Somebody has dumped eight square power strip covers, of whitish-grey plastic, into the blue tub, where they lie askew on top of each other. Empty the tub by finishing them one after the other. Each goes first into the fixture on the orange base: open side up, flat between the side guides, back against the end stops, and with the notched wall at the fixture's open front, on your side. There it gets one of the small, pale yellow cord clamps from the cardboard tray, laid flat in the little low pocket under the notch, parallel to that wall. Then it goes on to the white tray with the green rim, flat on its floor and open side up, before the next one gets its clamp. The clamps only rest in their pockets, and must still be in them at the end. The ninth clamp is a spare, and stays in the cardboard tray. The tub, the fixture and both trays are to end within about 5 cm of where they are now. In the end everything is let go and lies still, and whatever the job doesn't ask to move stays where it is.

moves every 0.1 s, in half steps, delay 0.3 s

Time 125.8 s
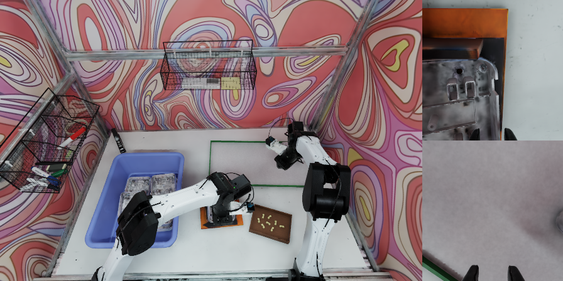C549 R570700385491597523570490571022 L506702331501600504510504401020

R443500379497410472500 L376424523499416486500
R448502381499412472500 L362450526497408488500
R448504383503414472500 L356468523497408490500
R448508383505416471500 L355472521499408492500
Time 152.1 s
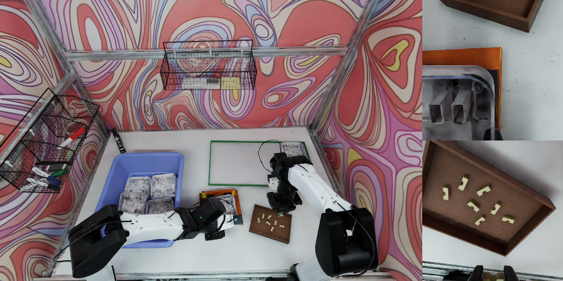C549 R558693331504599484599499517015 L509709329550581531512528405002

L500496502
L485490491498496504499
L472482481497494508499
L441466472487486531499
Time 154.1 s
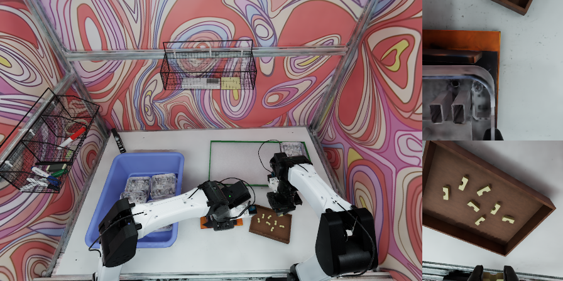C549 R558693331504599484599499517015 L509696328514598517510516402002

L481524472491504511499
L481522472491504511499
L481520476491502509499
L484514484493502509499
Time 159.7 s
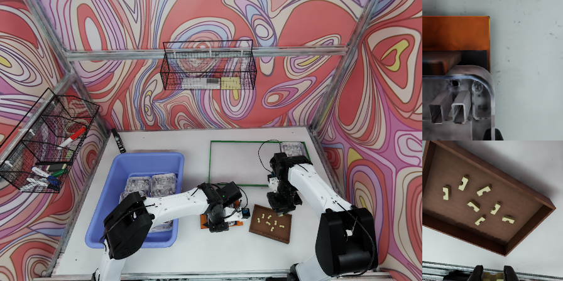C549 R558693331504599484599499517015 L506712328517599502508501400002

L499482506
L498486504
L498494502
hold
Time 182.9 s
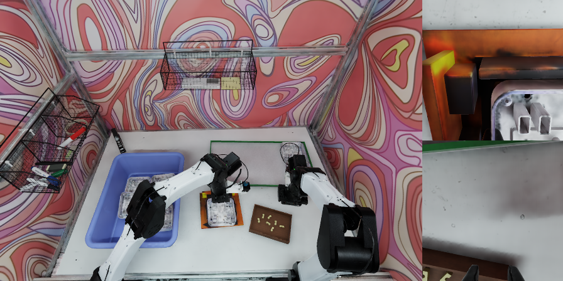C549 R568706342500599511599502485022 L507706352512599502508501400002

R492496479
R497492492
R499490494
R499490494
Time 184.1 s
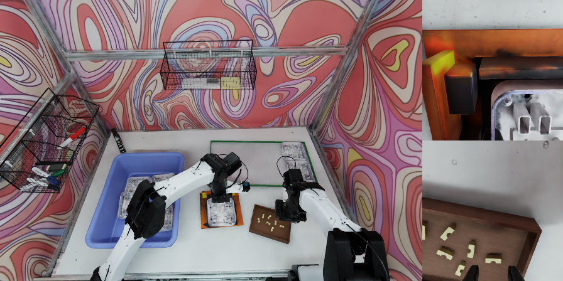C549 R565707332500600508599501484022 L507706352512599502508501400002

R500512498494500501500 L515494507503504494499
R500526496488500501500 L531492511507506487499
R499538490480498502500 L533486513508506483499
R499544486476498500500 L534482515508504481499
R499540488480498502500 L529486509506506479499
R499534490482500502500 L531490511506506475499
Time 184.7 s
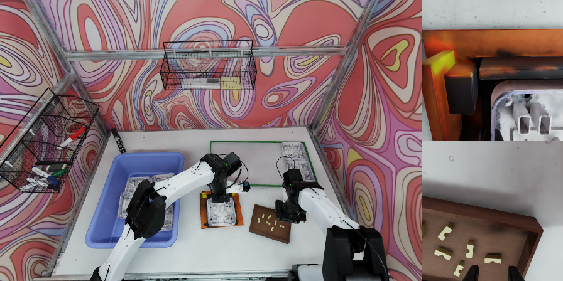C549 R565709331500600502599501484022 L508706353513599503508502400002

R498522496490498501500 L529496511506506475499
R498514502 L527498509503506474499
R498506504 L519500508504504478499
R498506504 L511502505502504480499
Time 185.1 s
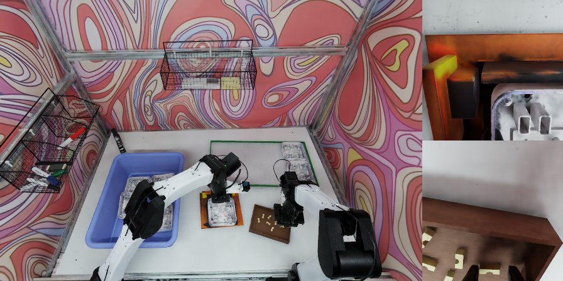C549 R565715328500600492599499484022 L508707352516599503507502400002

R498506504 L506506501501504486499
R498506504 L500508500499504492499
R498504504 L502500504499502494499
R498502504 L503492506499502494499
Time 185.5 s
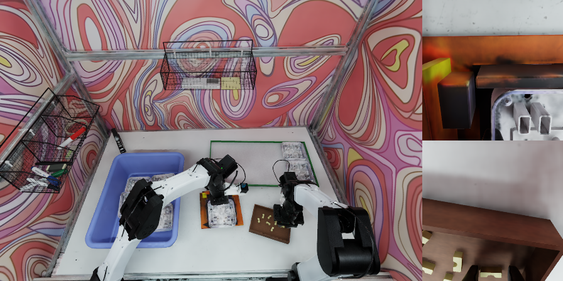C549 R565715328500600491599499484022 L508710352521598503507501400002

R498500504 L503490506
R498500504 L503492506
L503492506
L503492506
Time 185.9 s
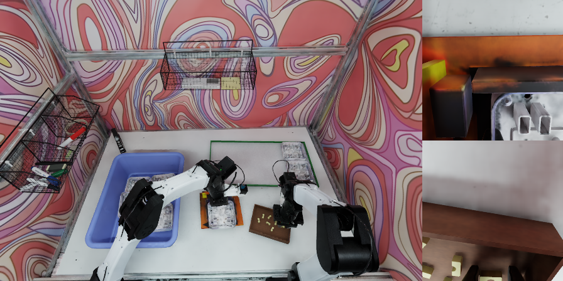C549 R565716328500600491599499484022 L508711352522598502507501400002

L502492504
L502492504
L500492502
L500492502
L500494502
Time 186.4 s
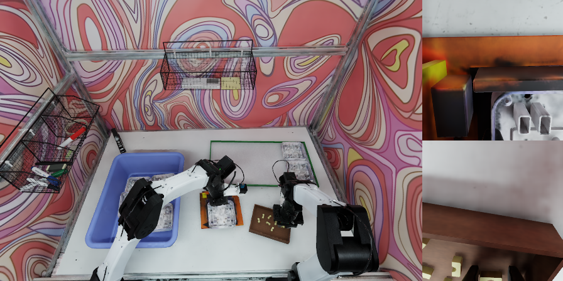C549 R565716328500600491599499484022 L508711352523597501507499400002

L500494502
L500494502
L500494502
L500494502
L500494502
L500494502
L500494502
L500494502
R502498496 L500496502
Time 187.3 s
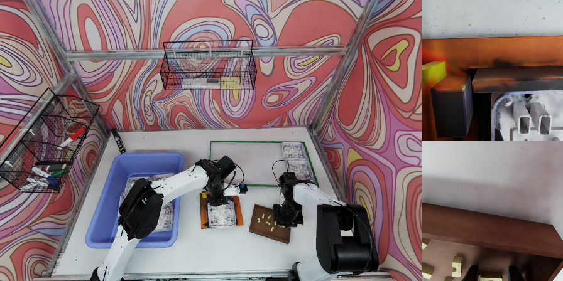C549 R564716329500600491599499485022 L508711352524597501506499400002

R502498496
R502498496 L500510498
R502498496 L500510498
R501500494 L500510498
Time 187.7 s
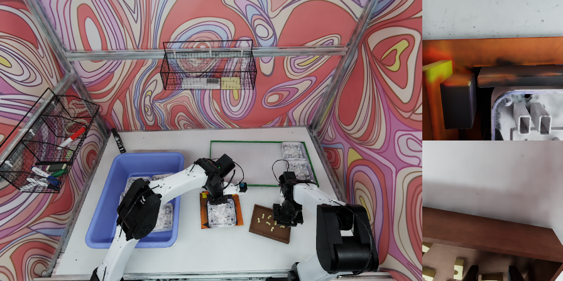C549 R564716329500600492599499485022 L508709352525597502506500400002

R501500494 L500510498
R499500494 L499518514502500502499
R497500492 L501526528506500501499
R497500492 L500532538506498501499
R497500494 L499538544506496501499
R499500494 L498538538
R499500494 L499532530
R497500494 L500528522502500502499
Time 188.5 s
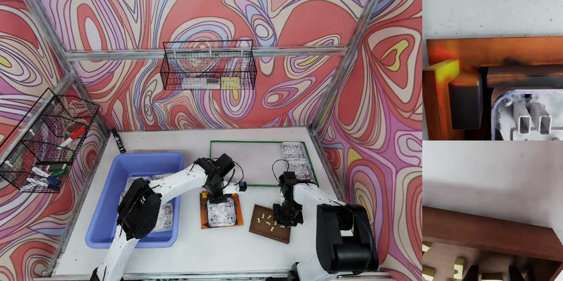C549 R564716329500600492599499485022 L508710354525597504507502400002

R498500496 L500528516498500502499
R500500496 L498530504494502503514
L499532492490502505508
L500528496494502503515
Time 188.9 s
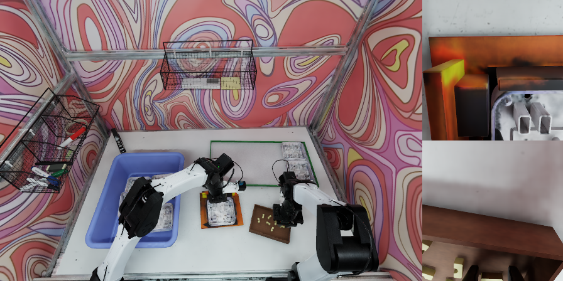C549 R564716329500600491599499485022 L508711355524597503507501400002

L502522500496502502508
L504516502498502500506
L505514506
L505492508504500498500
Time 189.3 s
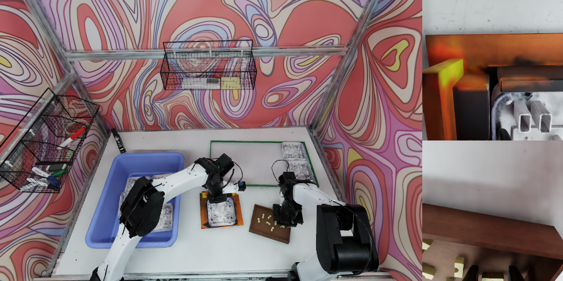C549 R564716329500600491599499485022 L507712355524597502507500400015

L507470509507500493500
L503436510511496491500
L499404510513490489500
L472372505511472491494
L446362500506454495494
L411378495502434498500
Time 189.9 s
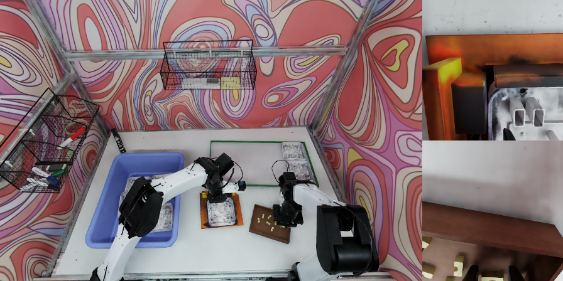C549 R564716329500600491599499485022 L508707355526596504507502400018

L385400492500420498500
L363434482496414500500
L357452478494410501500
L357462476494410501500
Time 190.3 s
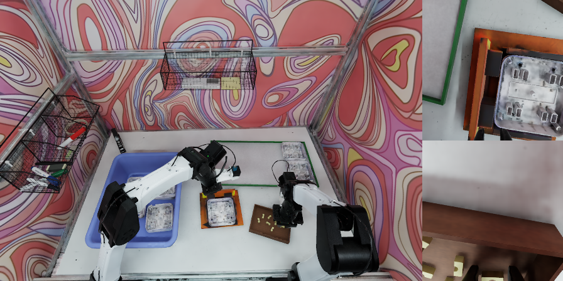C549 R564716329500600491599499485022 L497685355528595516532506405013

L357464474494410501500
L356464470496410502500
L354462469496410502500
L356462468496412502500
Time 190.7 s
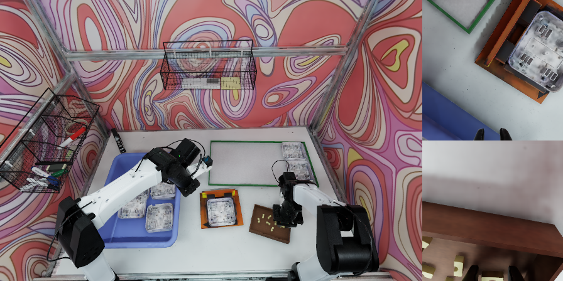C549 R564716329500600491599499485022 L475676350521595524568504427013

L354464469494414503500
L362468472496418500500
L368470471496424500500
L399476480498442500500
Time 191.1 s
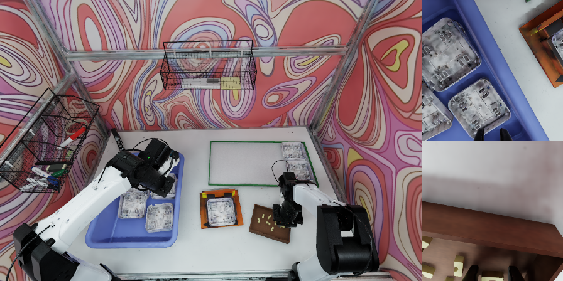C549 R564716329500600491599499485022 L452667346510595531593502463013

L425482492500458502500
L460492498500476502500
L480496504500486502500
L492496505502492502500
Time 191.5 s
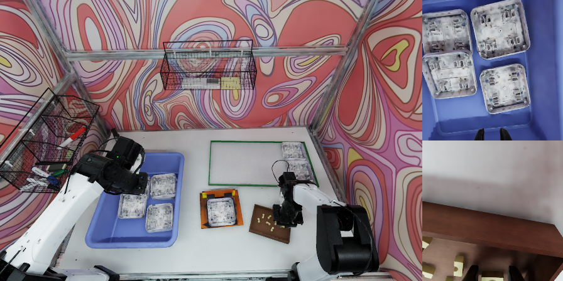C549 R564716329500600491599499485022 L434662342501594533600500495013

L495496507502494502500
L495496507504496502500
L495496507504496502500
L495496507
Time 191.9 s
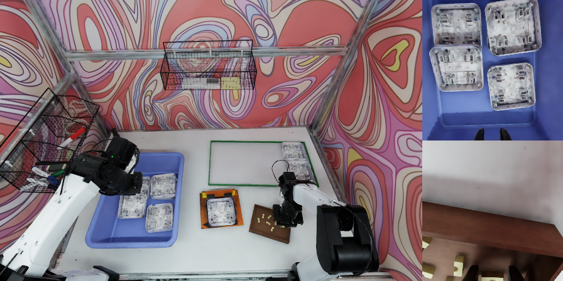C549 R564716329500600491599499485022 L433662342500595532600500499013

L497496506
L499496506
L501496506
L500496504
